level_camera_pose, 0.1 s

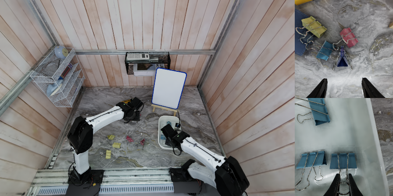R 179 845 309, 15 92 36, 95 -3 -31, 18. L -99 798 470, 5 92 39, 100 -3 -7, 56. Camera 895, 0 78 63, 100 0 0
R545711327515592536595497469018 L475700367505592539600497493056

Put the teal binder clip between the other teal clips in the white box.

R544711328513592537595499469033 L474700367500592539600501498057
